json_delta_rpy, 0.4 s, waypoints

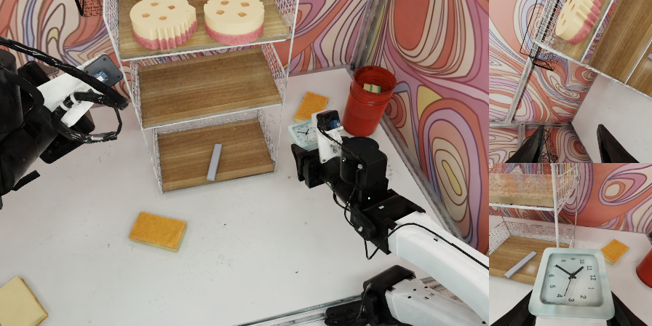R 317 -241 198, 94 16 -31, 17 -99 1, 61. L 285 146 455, 91 -19 -36, -41 -43 -81, 53. Camera -123 -9 789, 58 -12 -81, -22 -98 -1

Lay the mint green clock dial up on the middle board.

{"right": {"position": {"x": -4.5, "y": 31.5, "z": 31.2}, "rotation": {"roll": 0.3, "pitch": -0.6, "yaw": -3.3}, "grip": 0.22}, "left": {"position": {"x": -0.4, "y": 0.3, "z": -0.4}, "rotation": {"roll": -0.1, "pitch": 0.2, "yaw": -0.1}}}
